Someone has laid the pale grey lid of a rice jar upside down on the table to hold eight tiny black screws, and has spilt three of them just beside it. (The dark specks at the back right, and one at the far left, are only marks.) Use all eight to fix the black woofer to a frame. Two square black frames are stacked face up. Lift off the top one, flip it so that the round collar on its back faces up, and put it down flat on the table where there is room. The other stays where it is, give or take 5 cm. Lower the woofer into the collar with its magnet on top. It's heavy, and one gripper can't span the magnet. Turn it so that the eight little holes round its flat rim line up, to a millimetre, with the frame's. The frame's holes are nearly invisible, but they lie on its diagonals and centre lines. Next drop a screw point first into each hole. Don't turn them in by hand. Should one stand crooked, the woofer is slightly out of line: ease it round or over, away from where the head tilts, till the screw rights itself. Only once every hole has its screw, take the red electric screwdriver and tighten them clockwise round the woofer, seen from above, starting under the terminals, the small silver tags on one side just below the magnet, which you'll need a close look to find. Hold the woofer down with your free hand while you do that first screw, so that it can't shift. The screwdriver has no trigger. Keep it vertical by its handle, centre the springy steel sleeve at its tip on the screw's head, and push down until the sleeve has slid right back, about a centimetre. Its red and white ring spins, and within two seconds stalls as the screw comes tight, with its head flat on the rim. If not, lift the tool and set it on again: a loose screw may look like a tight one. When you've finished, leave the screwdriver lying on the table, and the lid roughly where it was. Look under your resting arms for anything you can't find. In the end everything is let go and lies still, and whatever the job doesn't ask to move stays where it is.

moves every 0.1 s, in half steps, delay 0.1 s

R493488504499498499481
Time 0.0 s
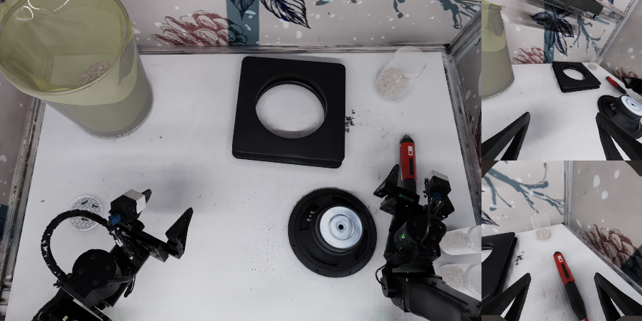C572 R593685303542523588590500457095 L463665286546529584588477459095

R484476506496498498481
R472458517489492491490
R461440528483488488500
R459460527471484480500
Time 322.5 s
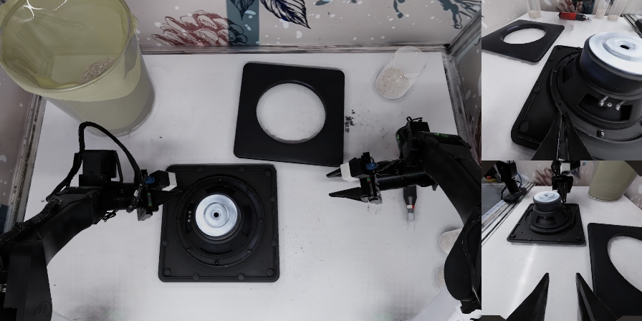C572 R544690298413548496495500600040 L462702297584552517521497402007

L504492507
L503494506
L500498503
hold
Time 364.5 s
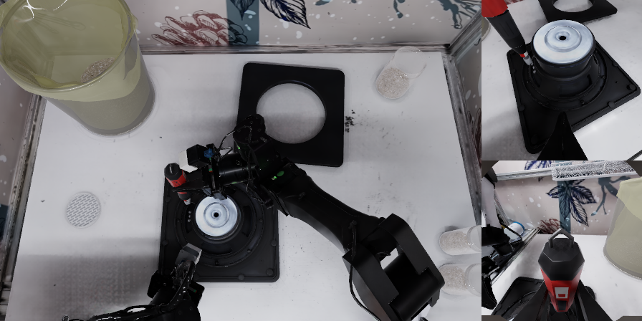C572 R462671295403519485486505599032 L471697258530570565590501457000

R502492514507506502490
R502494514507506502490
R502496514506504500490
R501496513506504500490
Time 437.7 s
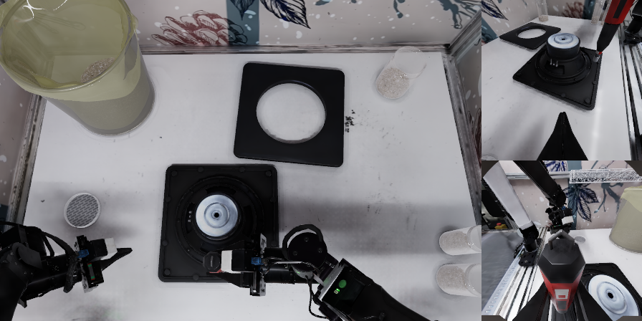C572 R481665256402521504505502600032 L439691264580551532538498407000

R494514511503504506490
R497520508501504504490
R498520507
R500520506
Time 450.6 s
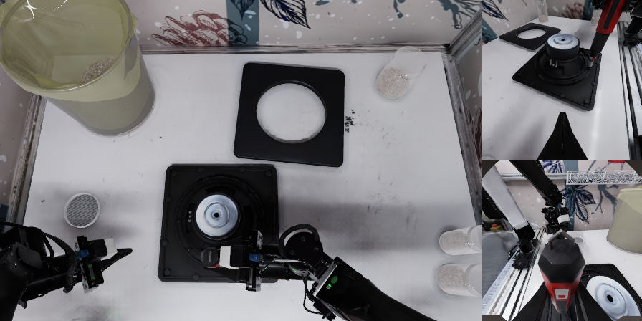C572 R480669258402519506506502600032 L439690264580551532538498407000

R497502506
R498498504
hold
hold
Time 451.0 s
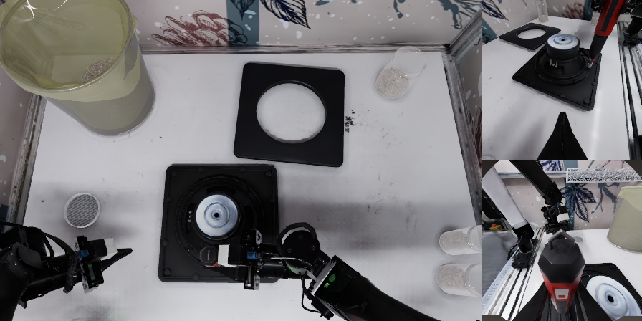C572 R479669258402519506506502600032 L439690264580551532538498407000

hold
R501504501
R503506503500500497490
R501508501499500496490
R500510503
R500512503
R501512501
R503510500
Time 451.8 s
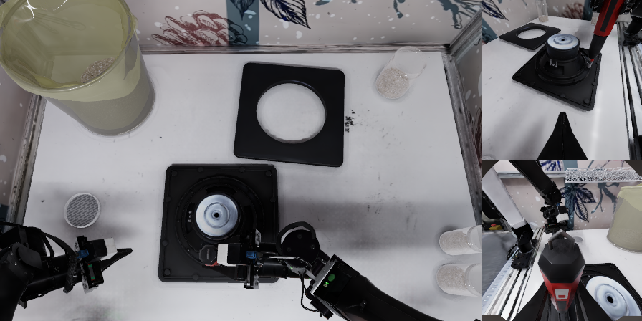C572 R479669259402519506507502600032 L439690264580551532538498407000

R503508500
R503508500
R503508500
R501506501
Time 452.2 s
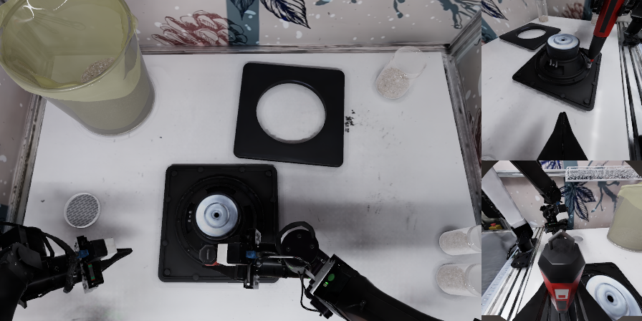C572 R479670259402520506507502600032 L439690264580551532538498407000

R501504501
hold
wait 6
R499506499
R499508499497500497490
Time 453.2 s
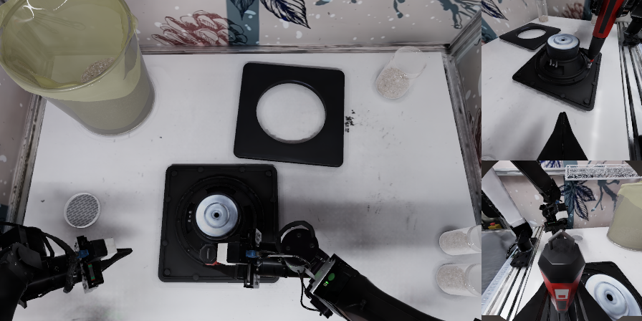C572 R479670259402521506507503600032 L439690264580551532538498407000

R499510499
R499508496
R497510494
R497512494497498497490
R499514496
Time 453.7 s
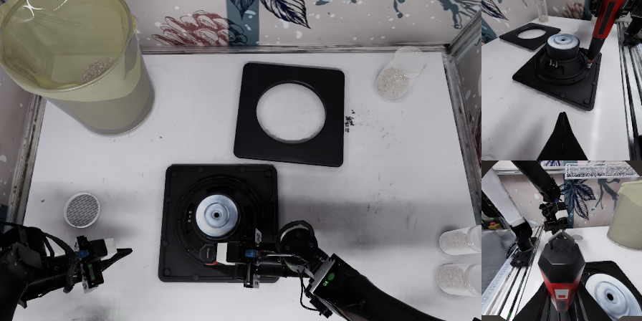C572 R479671259402521506507503600032 L439690264580551532538498407000

R499514499
R499512496
R499512496
R499512493
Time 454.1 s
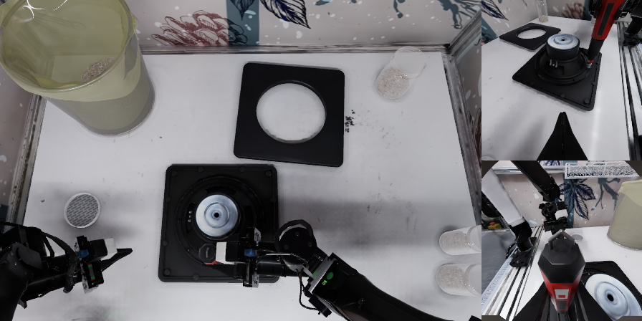C572 R479671259402521506507503600032 L439690264580551532538498407000

R499512493
R500512494
R502512496
R502510496
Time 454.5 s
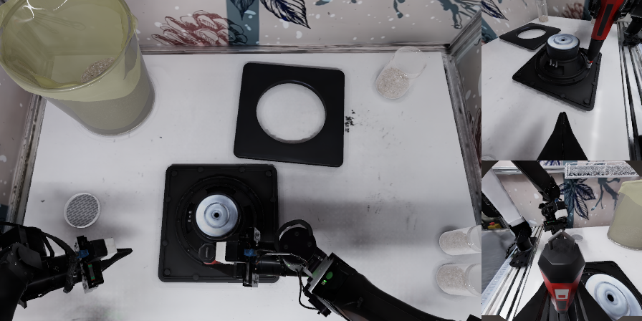C572 R479671260402521506507503600032 L439690264580551532538498407000

R502508496
R502506496
R503504497
R503504497
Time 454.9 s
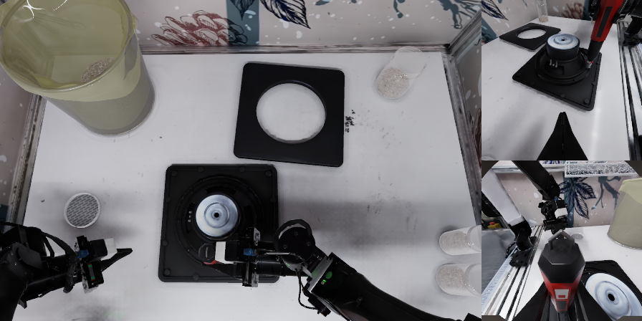C572 R479672260403522506507503600032 L439690264580551532538498407000

R502506496
R502506496
R503506497
R503504497
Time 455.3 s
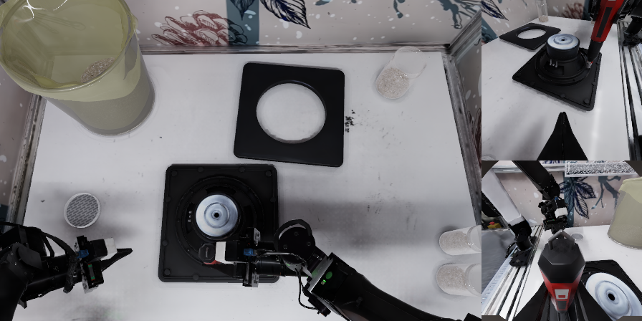C572 R479672259403522506507503600032 L439690264580551532538498407000

hold
hold
hold
hold
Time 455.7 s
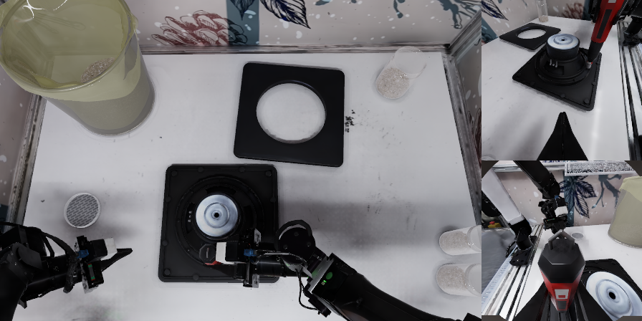C572 R479673259403522506507504600032 L439690264580551532538498407000

hold
hold
hold
hold
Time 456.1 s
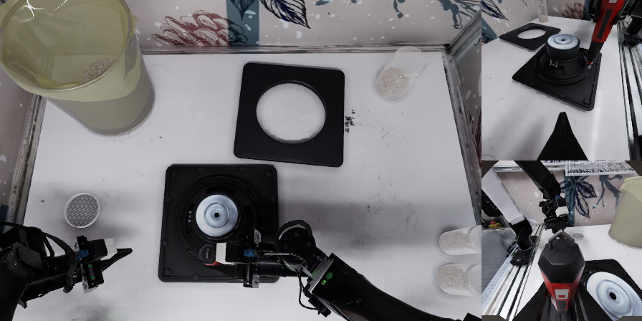C572 R479673259403522505506504600032 L439690264580551532538498407000

hold
R500498500
R500496497
R502494496
R502494496
R502494496
R499494496
R499494496
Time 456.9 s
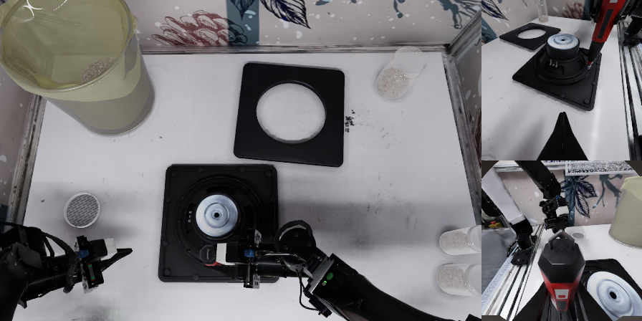C572 R479673259403523505506504600032 L439690264580551532538498407000

R500494497
R499494499
R499494499
R497494500
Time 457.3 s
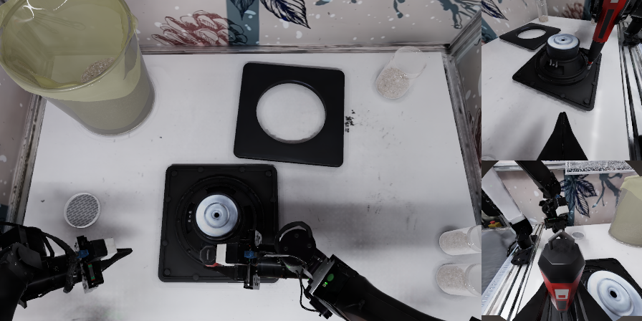C572 R479673258403523506507504600032 L439690264580551532538498407000

R499494501
R499494501
R499494501
R499494501
R499494501
R499494501
R499494501
R499494501
R499494501
R499494501
R499494501
R499494501
R499494501
R499494501
R499494501
R499494501
R499496501
R499494501
R503490500507500510490
R507484502512498516490
R504464502518498522490
R500444503522498526490
R496434501523496528490
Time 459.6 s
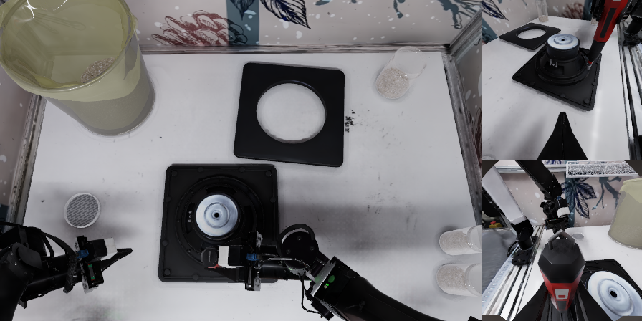C572 R480671258402520506506502600032 L439690264580551532538498407000

R497436503522496526490
R500452503518498519490
R500466503514500515490
R503482503506502503490
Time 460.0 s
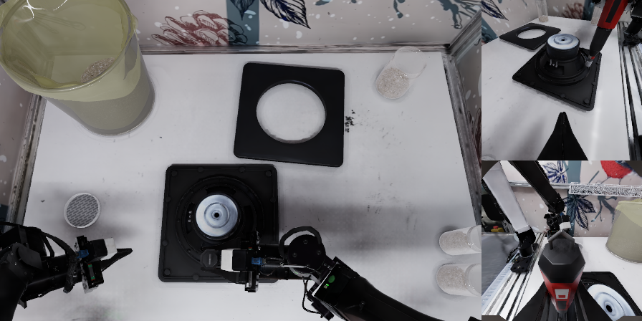C572 R479665258401510505505496600032 L439690264580551532538498407000

R506494500499502496490
R507498502497502494490
R506508503493504490490
R504516504489504485490
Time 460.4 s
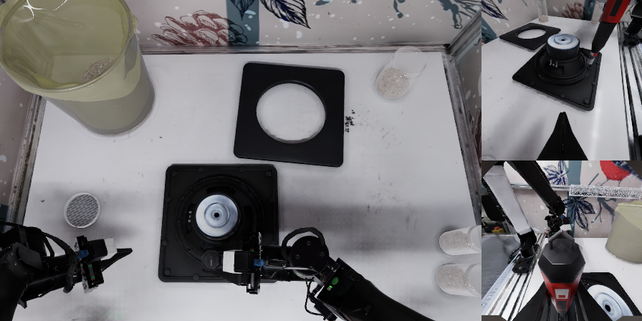C572 R480664257401511505505497600032 L439690264580551532538498407000

R504516504491504484490
R502514509496504490490
R502514509500504494490
R501514510
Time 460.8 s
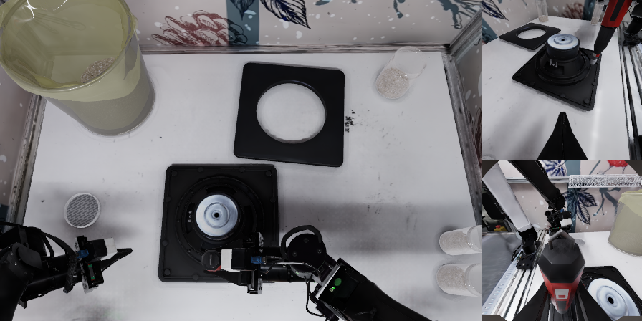C572 R480666256402518504505502600032 L439690264580551532538498407000

R501510510
R501510510
R501510510
R501510510
R501510510
R500510508
R500510506
R498508504
R500506503
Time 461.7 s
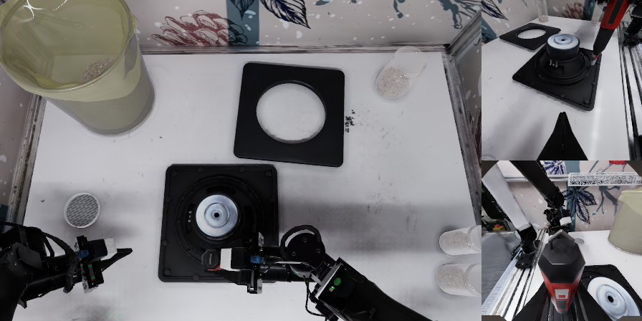C572 R480667257402519505505502600032 L439690264580551532538498407000

hold
hold
hold
hold
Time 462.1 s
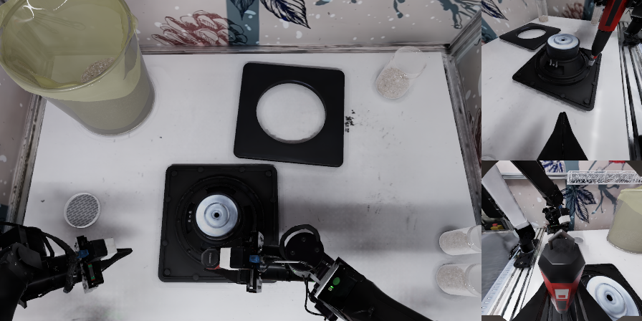C572 R480667257402519506506501600032 L439690264580551532538498407000

hold
hold
hold
hold
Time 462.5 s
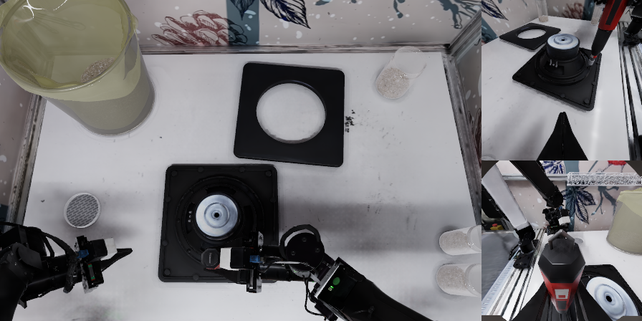C572 R480667257402518506506501600032 L439690264580551532538498407000

hold
R497506500
R494508503496498498490
R494510503
R494508503496500498490
R494500500
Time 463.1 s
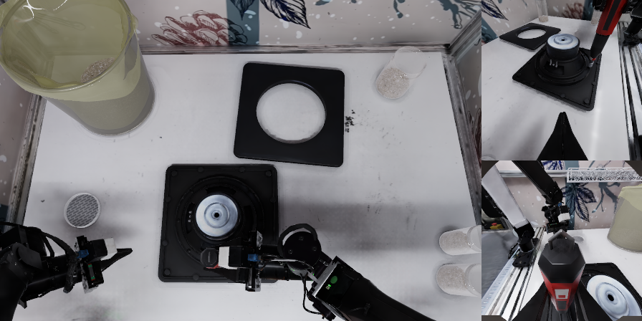C572 R480670258402520506506502600032 L439690264580551532538498407000

R494498500500498500490
R496496504
R497496503
R496492501
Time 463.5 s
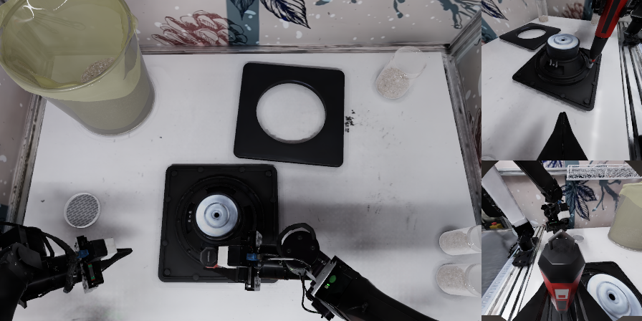C572 R480670258402521506506502600032 L439690264580551532538498407000

R496492501
R496492501
R496492501
R494490500
R496490501
R497492500
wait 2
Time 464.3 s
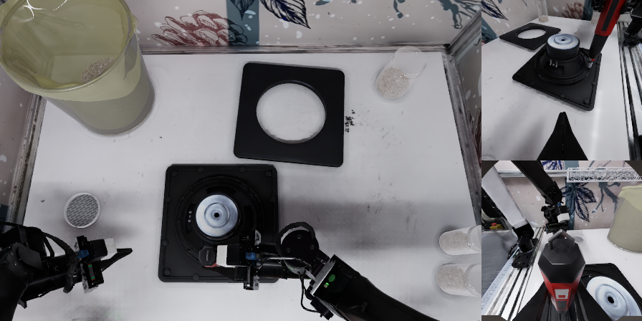C572 R479669258402520505506502600032 L439690264580551532538498407000

hold
hold
hold
hold
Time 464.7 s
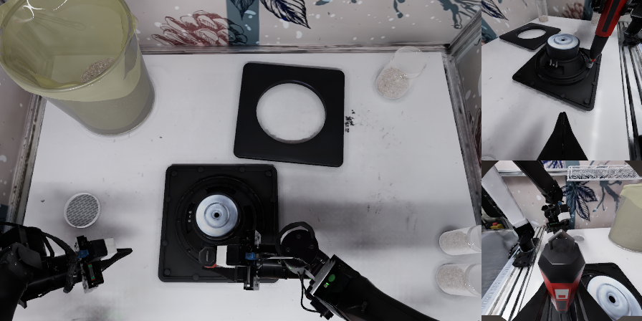C572 R479670258402520505505502600032 L439690264580551532538498407000

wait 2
R501500501500502500490
R501502501
R500504503499502499490
R501506504
R501508504
R500506503
R500506503
R500506503
R500506503
R499506501
R500506503
R500504503
hold
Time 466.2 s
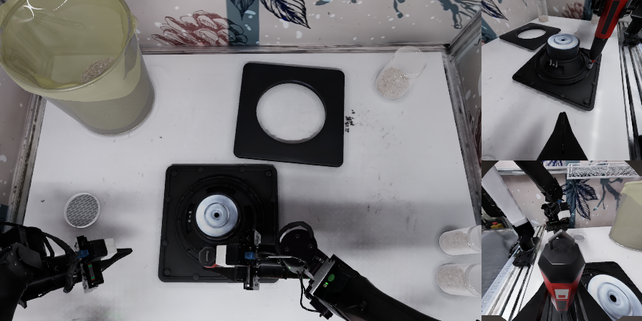C572 R479671258402521505505503600032 L439690264580551532538498407000

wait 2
R501500504
R501500507
R500500506
R500502506
R498502504500502500490
R498504504
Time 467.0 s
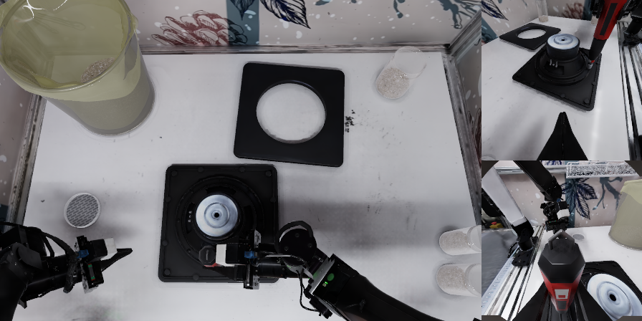C572 R479671258402521505506503600032 L439690264580551532538498407000

R498504504
R500502503
hold
hold
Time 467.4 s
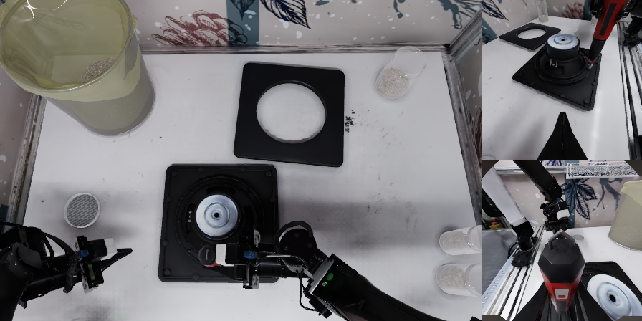C572 R479671259402521505506503600032 L439690264580551532538498407000

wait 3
R499506501
R499508501
R501526499493500493490
R507542496491500490490
R509546495489500488490
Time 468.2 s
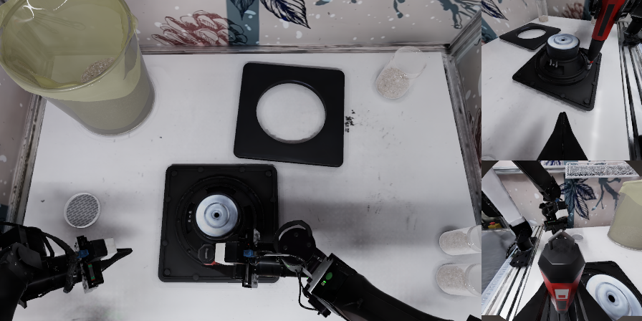C572 R479672259403522506507503600032 L439690264580551532538498407000

R510550493488502487490
R513550491488502487490
R515556489486502485490
R516560488486500485490
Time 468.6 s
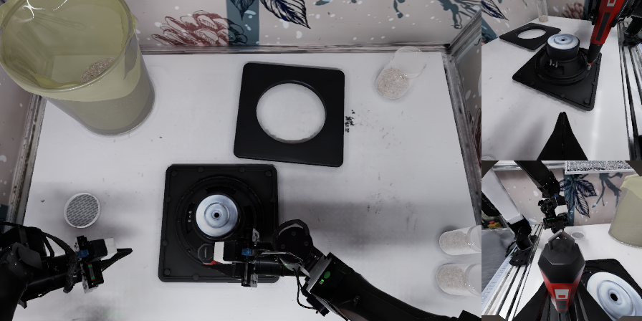C572 R478673259403523506507504600032 L439690264580551532538498407000

R518566487485500484490
R520572484482500481490
R522574482484502480490
R523574484482502478490
